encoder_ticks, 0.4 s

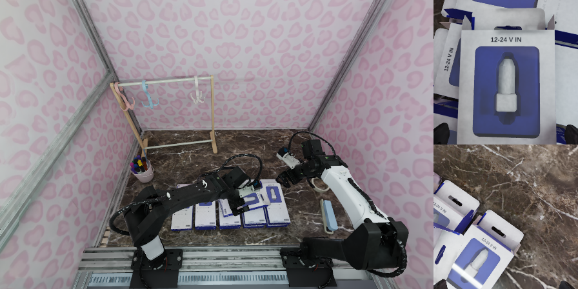R joints 2 76 65 -57 -15 -31, 294 -250 169, 36 27 -89, 59 -81 -1, 97. L joints -56 96 68 -33 9 18, 208 -48 108, 14 -48 -87, -97 -24 -3, 98. Camera -119 65 876, 64 -1 -77, -1 -100 0
2074,2910,2787,1404,1879,1700,97,1408,3146,2827,1670,2145,2256,98

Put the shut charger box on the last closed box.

2074,2910,2787,1404,1879,1700,98,1413,3168,2825,1666,2148,2267,98
